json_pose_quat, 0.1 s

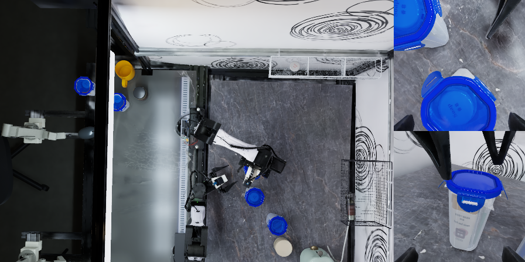R 161 91 116, 87 47 -13, 48 -87 7, 81. L 258 125 176, -7 -34 -94, -90 43 -8, 94. Camera 23 256 2016, -1 2 -100, 100 2 -1
{"right": {"position": [0.161, 0.091, 0.116], "rotation": [0.139, -0.721, -0.212, -0.645], "gripper": 0.081}, "left": {"position": [0.258, 0.125, 0.176], "rotation": [0.122, 0.521, -0.835, 0.125], "gripper": 0.094}}

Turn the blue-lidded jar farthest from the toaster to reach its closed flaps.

{"right": {"gripper": 0.080}, "left": {"position": [0.252, 0.125, 0.191], "rotation": [0.111, 0.585, -0.789, 0.150], "gripper": 0.095}}
